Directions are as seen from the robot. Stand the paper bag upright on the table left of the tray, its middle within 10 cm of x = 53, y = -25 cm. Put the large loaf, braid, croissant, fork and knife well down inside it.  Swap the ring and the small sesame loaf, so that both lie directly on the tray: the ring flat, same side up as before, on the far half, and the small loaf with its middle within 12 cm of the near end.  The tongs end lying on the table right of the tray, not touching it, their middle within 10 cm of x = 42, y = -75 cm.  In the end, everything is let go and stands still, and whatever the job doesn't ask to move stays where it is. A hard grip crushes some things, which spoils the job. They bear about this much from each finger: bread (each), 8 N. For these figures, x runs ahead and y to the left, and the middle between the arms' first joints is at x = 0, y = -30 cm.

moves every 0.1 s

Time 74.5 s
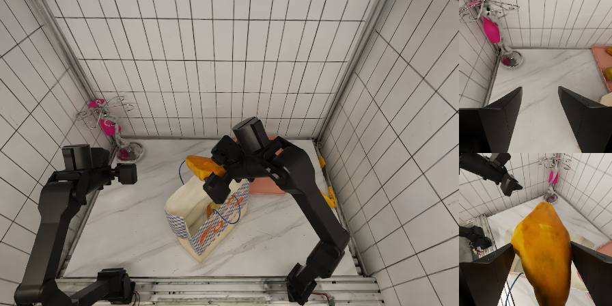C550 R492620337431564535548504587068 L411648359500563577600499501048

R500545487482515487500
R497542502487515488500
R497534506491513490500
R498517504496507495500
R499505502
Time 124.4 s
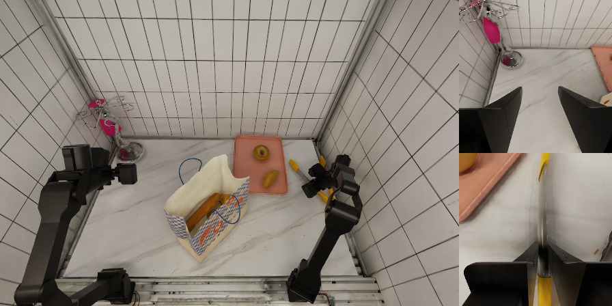C550 R603723388477590538585500552009 L411648359500563577600499501049

R501500500500500500495
R500500500500500500495
R500500500500500500495
R499499500500500500495
R500500500500500500504
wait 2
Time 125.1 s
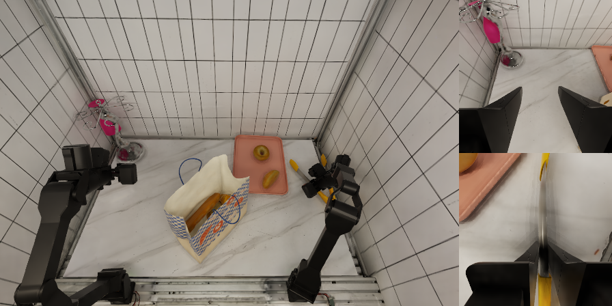C550 R603723388477590538585500552008 L411648359500563577600499501049

hold
R500492500
R500484500
R498485500
R495491499500502500500
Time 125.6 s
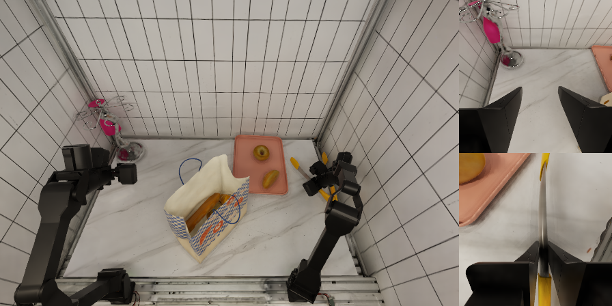C550 R603718388477590538585500552008 L411648359500563577600499501049

R493497499500505500500
R491500498499508500500
R490501498499509500500
R490500497499509500500
R491500497500508499500
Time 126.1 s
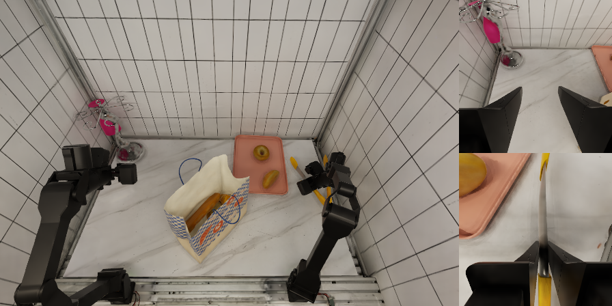C550 R598718387483590539592500540008 L411648359500563577600499501049

R490500497500508499500
R489500497500508500500
R490499498501508500500
R490499497501508500500
R489500497501508500500
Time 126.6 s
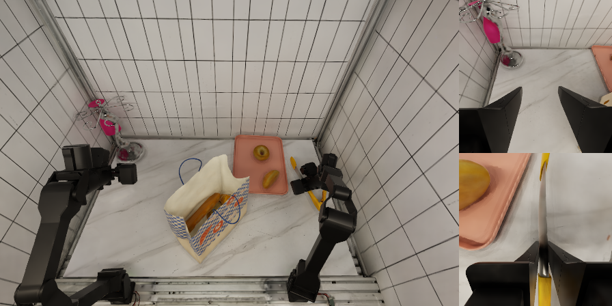C550 R593718385489590542596499529008 L411648359500563577600499501049

R489501496501508500500
R490501496501508501500
R491501495501508501500
R491501495501508501500
R492504495501507501500
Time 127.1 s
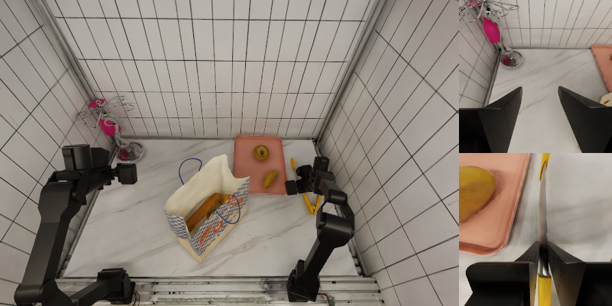C550 R588718383494590544599499514008 L411648359500563577600499501049

R492505496501506501500
R496508498501503500500
R499510500
R500506500
hold
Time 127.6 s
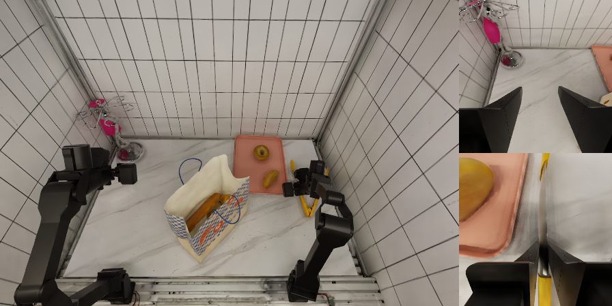C550 R586722382496589545600499510008 L411648359500563577600499501049

hold
hold
hold
R500499500500500500530 L508500498499503500500
R500500500500500500530 L517501497497505500500
R500499501500500500521 L530501494496509499494
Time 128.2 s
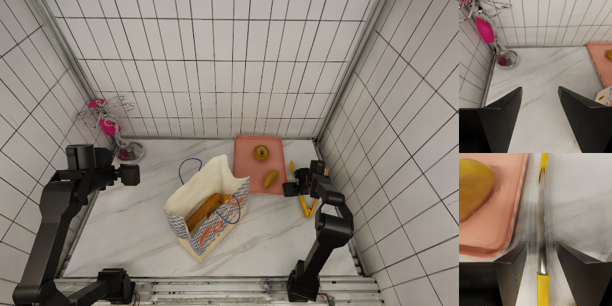C550 R586721382496589545600499510038 L416648358504565576600499495047

L537501492495511499494
L548500487494514500494
L556499483493516500500
R500492497 L558497477493517500500
R500483495 L557495475494518501500
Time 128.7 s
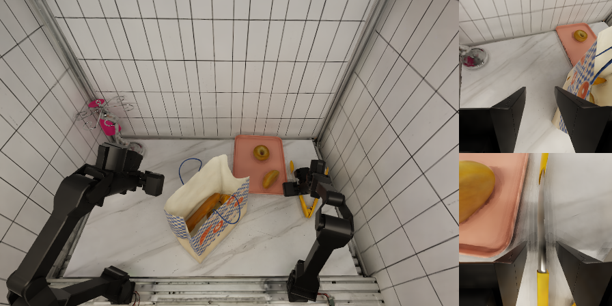C550 R586719381496589545600500510038 L442647349523573565595497470038

R499468493 L550497475495517502500
R498458492502501500500 L543501476496515503500
R493446492506503499500 L531508481495511504500
R487439492509506499500 L522513485494508505500
R484435489511507499500 L510509493496504503500
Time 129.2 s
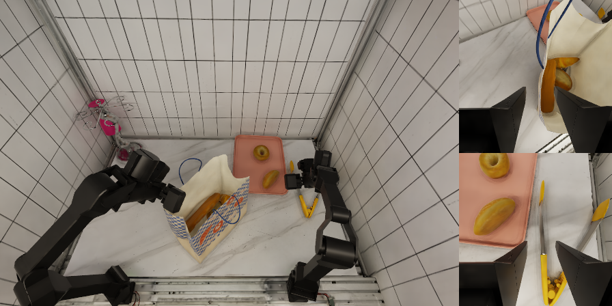C550 R583695378499585553600498505038 L459650339531580552587499451038

R484433486512507499500 L503503498
R483434482514506500500
R483436479514505501500
R486444478513504502500
R488451478512504501500
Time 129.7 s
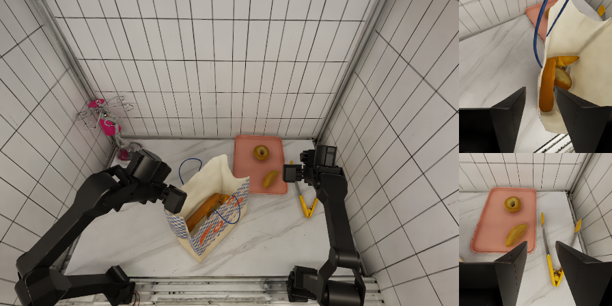C550 R575664369504570571600499495038 L459650339530580552587499451038

R491463481510503501500
R493471484508502501500
R497486491504502501500
R499495496
hold
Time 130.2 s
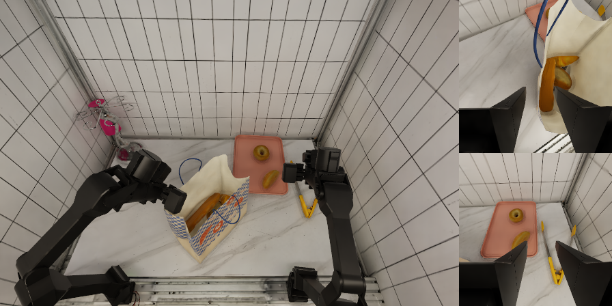C550 R573654364506563577600500492038 L459650339530580552587499451038

hold
hold
L500505500
L501509501
L502514501
L502517501
